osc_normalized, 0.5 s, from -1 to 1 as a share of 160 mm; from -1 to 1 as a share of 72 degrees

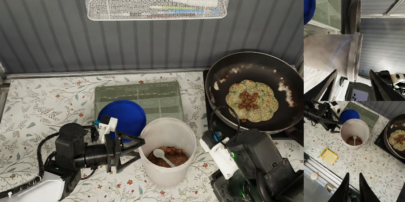R 229 -138 294, 44 32 -84, 58 -81 0, 22. L 352 44 166, 25 -95 -19, 7 -17 98, 74. Camera -5 -8 921, 56 2 -83, 1 -100 -1

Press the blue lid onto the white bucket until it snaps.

[0.000, 0.000, 0.000, 0.000, 0.000, 0.000, 0.53, -0.031, 0.293, 0.020, 0.000, 0.003, 0.103, -0.58]
